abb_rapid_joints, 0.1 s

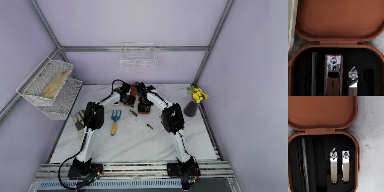R joints 29 129 115 -63 10 31, 443 -84 78, 27 -3 -96, -5 -100 2, 16. L joints -24 138 115 -39 -5 -10, 532 78 30, 45 -11 -88, -23 -97 0, 17. Camera -119 -56 883, 63 -1 -78, -1 -100 0
T_ROB_R: MoveAbsJ [29.3,128.8,114.9,-62.5,9.8,31.1], vmax, fine, tool0;
T_ROB_R: g_MoveTo 16.2;
T_ROB_L: MoveAbsJ [-24.5,138.3,115.3,-39.4,-5.3,-9.8], vmax, fine, tool0;
T_ROB_L: g_MoveTo 17.0;

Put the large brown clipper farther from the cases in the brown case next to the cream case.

T_ROB_R: g_MoveTo 17.0;
T_ROB_L: MoveAbsJ [-24.5,138.3,115.2,-39.6,-5.5,-10.0], vmax, fine, tool0;
T_ROB_L: g_MoveTo 0.0;
